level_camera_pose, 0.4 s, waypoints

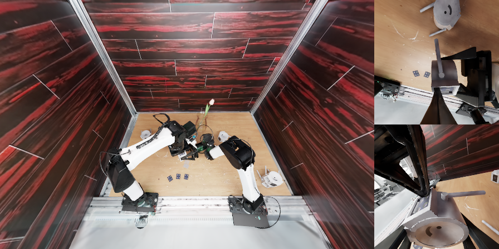R -34 675 301, -92 1 -40, -37 37 85, 72. L -49 622 290, -1 100 7, 93 -2 37, 0. Camera 795, 0 78 63, 100 1 0
R491669325408501460463537585072 L488656322499600507593498537000

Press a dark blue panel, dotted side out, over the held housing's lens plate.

R491670325408501460464540584031 L488656322519597517591476533000
